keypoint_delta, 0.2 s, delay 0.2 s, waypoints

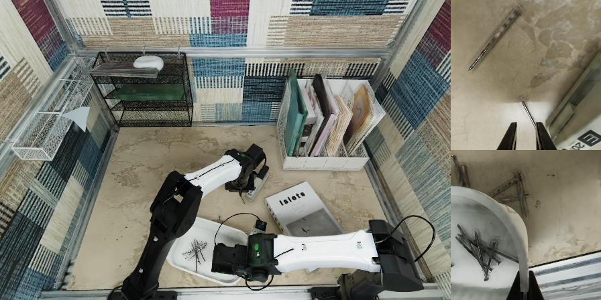R 61 787 203, -4 96 28, 94 13 -32, 5. L 51 845 486, 1 97 23, 100 0 -3, 20. Camera 886, 0 78 62, 100 0 0

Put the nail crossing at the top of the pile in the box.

R499500500506501499497500502 L504530497502500500493499500
